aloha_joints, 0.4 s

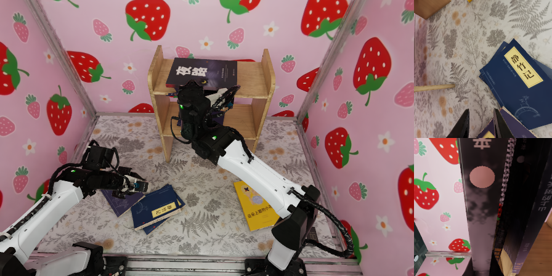R joints 50 98 106 -7 46 89, 410 -16 477, 100 6 0, 0 -2 -100, 11. L joints -11 65 48 -44 31 88, 241 169 161, 30 -59 -75, -88 14 -46, 28. Camera -120 -62 872, 64 0 -77, 1 -100 1
[-0.192, 1.136, 0.833, -0.769, 0.534, 1.528, 0.30, 0.869, 1.716, 1.845, -0.128, 0.794, 1.552, 0.12]

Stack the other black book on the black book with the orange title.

[-0.192, 1.136, 0.833, -0.769, 0.534, 1.528, 0.29, 0.868, 1.734, 1.852, -0.116, 0.767, 1.559, 0.00]
